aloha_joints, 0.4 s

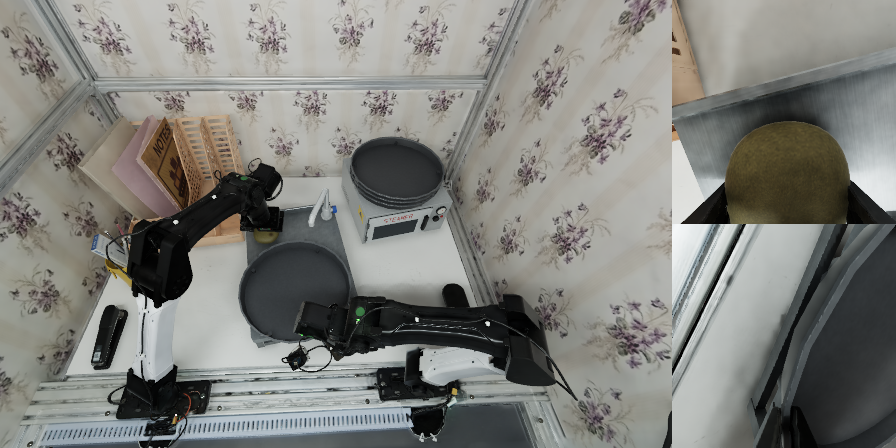R joints 73 68 48 -53 16 -50, 106 -84 111, 35 21 -91, 77 49 41, 5. L joints -29 125 111 -62 -5 -24, 426 84 102, 25 -3 -97, -8 -100 1, 68. Camera -151 -71 844, 62 -6 -78, -7 -100 2
[-0.512, 2.186, 1.938, -1.085, -0.086, -0.419, 0.78, 1.280, 1.182, 0.830, -0.920, 0.276, -0.876, 0.05]

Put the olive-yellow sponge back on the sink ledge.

[-0.502, 2.187, 1.938, -1.084, -0.102, -0.421, 0.31, 1.280, 1.182, 0.830, -0.920, 0.276, -0.876, 0.00]
